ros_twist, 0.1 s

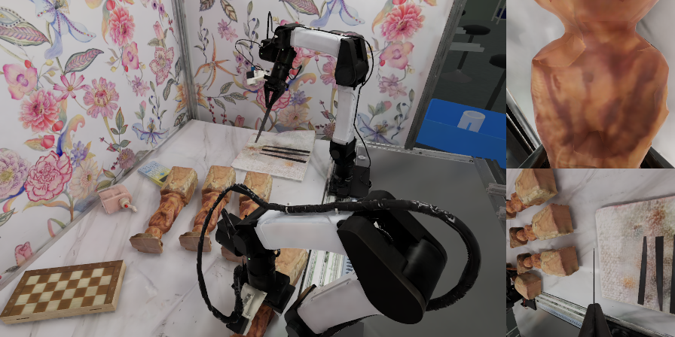R 292 -339 238, 20 45 -87, -9 -87 -48, 2. L 116 251 31, -7 1 -100, 98 -19 -7, 77. Camera 11 595 675, 28 -75 -59, -94 -34 -1

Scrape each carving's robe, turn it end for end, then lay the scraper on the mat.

right_twist: {linear: {x: 0.000, y: 0.000, z: 0.000}, angular: {x: 0.00, y: 0.00, z: 0.00}}
right_gripper: {position: 0.000}
left_twist: {linear: {x: -0.007, y: 0.003, z: 0.137}, angular: {x: 0.01, y: 0.03, z: 0.00}}
left_gripper: {position: 0.036}
